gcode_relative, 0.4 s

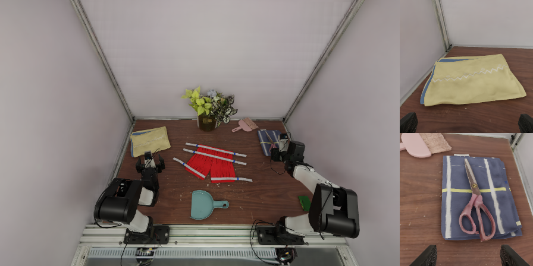R 402 -382 120, 77 -12 -63, -5 -99 12, 60. L 351 341 117, 94 31 -16, 29 -95 -11, 95. Camera -98 64 895, 63 0 -78, 0 -100 0

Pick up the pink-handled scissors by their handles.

T1 G91 G1 X19.3 Y-25.0 Z0.8 A1.2 B15.3 C4.0 S39.1
